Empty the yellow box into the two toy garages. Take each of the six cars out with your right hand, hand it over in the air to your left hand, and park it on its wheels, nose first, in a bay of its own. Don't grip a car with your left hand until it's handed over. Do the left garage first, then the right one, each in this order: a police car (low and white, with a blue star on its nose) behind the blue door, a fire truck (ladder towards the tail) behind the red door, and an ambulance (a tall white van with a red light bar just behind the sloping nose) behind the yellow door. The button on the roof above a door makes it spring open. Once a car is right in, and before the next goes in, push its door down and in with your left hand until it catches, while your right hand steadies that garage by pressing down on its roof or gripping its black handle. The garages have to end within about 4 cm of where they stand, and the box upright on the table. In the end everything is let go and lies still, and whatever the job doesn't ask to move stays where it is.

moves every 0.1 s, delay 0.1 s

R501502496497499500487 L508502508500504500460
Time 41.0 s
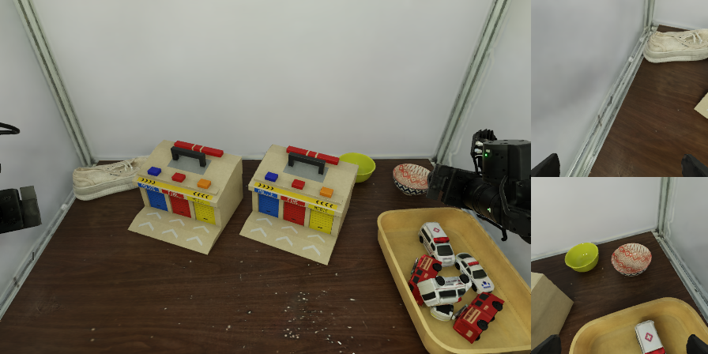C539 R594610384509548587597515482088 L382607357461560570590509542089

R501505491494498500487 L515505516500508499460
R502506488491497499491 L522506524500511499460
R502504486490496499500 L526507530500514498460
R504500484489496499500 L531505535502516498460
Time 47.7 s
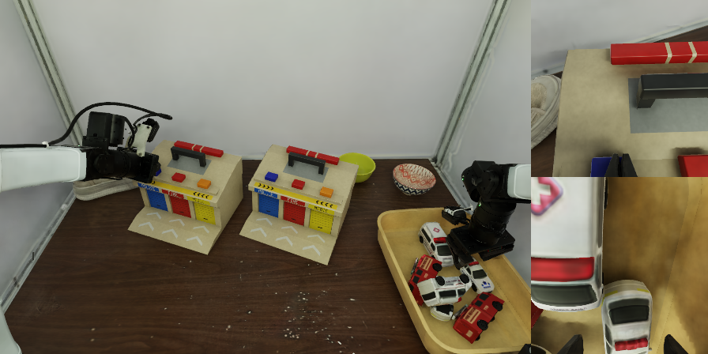C539 R614658371515599505597484519055 L431630422531559574593499462000

R505518490497500497500 L493515494495498501500
R505519489496500497500 L494514494495498502500
R505518489496500497500 L494513495495498502500
R505517490496500497500 L495512495495498502500
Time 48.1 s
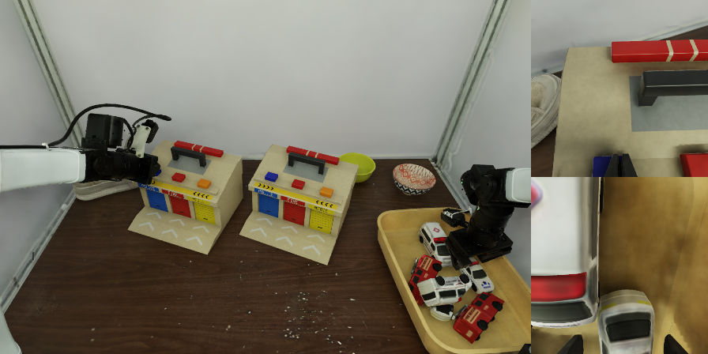C539 R614661372515599506597484519055 L430631421531559574593499462000

R505514489497500497500 L496511495495498502500
R505512488496499497500 L496510496496499502500
R504510488496499497500 L496509496496499502500
R504509488496500498500 L497508497497499501500
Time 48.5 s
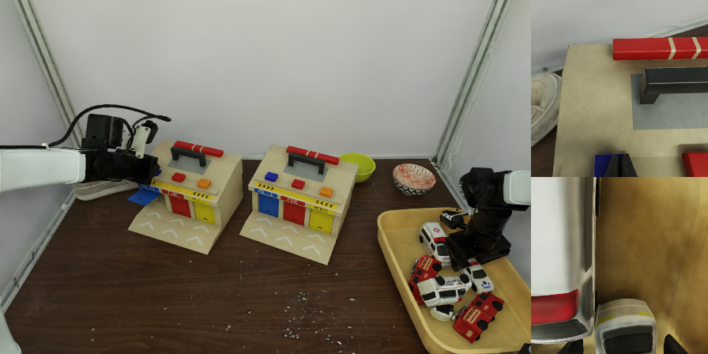C539 R615662372515599506597484519055 L430631421531559574593499463000

R503509487496500498500 L497507497497499501500
R503508487496500498500 L498506497497499501500
R503507488496500498500 L498506497497499501500
R502504493497500498500 L498506497497499501500
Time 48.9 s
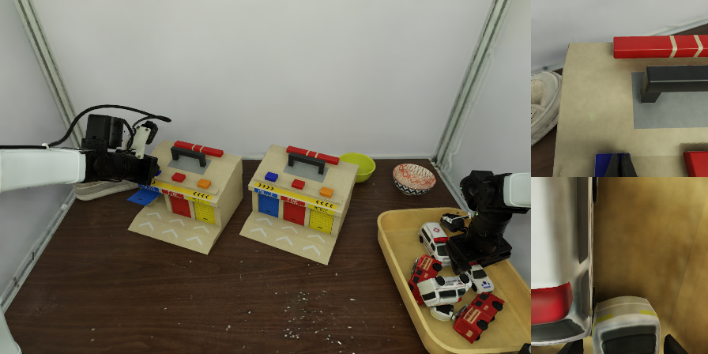C539 R615663370516599505597483520055 L430631421531560574593499463000

R501502497 L498506497497499501500
R500501498 L498506497497499501500
L498506497497499501500
L498506497497499501500
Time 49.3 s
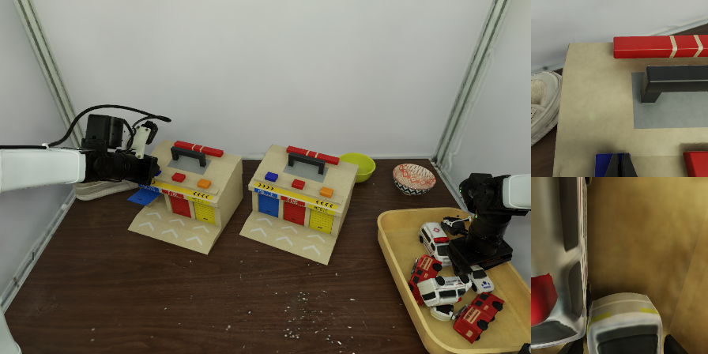C539 R616664369518598503596482520055 L430631421531560574593499463000

L498506497497499501500
L498506497497499501500
L498506497497499501500
L498506497497499501500
R499500499500500500460 L498500498
R500500499500500500460 L498494499497499501500
R500500500500500500460 L498491499497499501500
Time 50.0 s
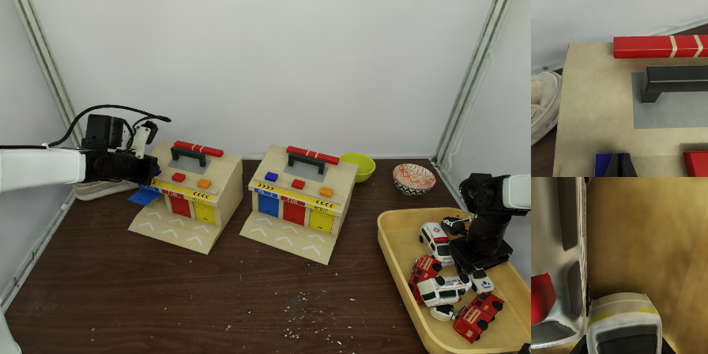C539 R616664369518598503596482520038 L430631421530560574593499463000

R500500500500500501463 L499489499
R499500500500500501463 L500488500
R499500500500500501463 L501486501
L501485501
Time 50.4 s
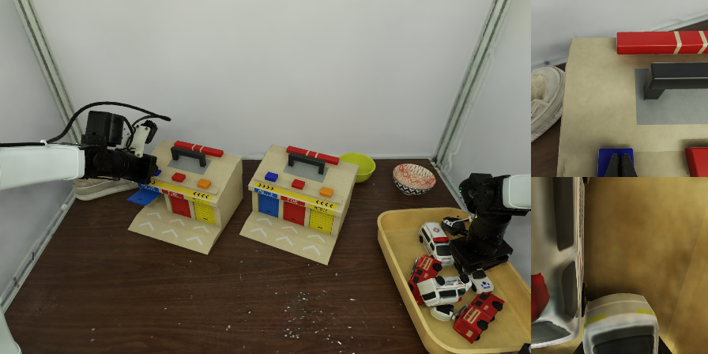C539 R616664369518598503596482520038 L429631421529563572593499464000

L502485502
R499490500 L503485502
R499480500 L503484503503501499500
R499470501 L503483503503501499500
